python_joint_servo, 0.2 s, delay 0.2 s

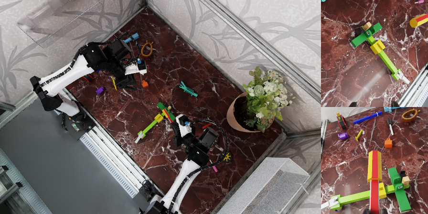R joints 10 90 72 -47 -58 -46, 310 -105 215, 7 88 -48, 95 -21 -24, 9. L joints -12 90 94 -74 35 13, 302 142 261, 14 -62 -77, -56 -69 45, 32. Camera 179 -152 1166, 15 15 -98, 71 -70 0
right.servo_j([0.175, 1.571, 1.257, -0.827, -1.019, -0.803])
right.gripper.move(0.009)
left.servo_j([-0.207, 1.568, 1.638, -1.297, 0.614, 0.231])
left.gripper.move(0.032)

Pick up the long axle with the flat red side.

right.servo_j([0.163, 1.548, 1.238, -0.808, -1.145, -0.856])
right.gripper.move(0.000)
left.servo_j([-0.306, 1.704, 1.756, -1.255, 0.776, 0.493])
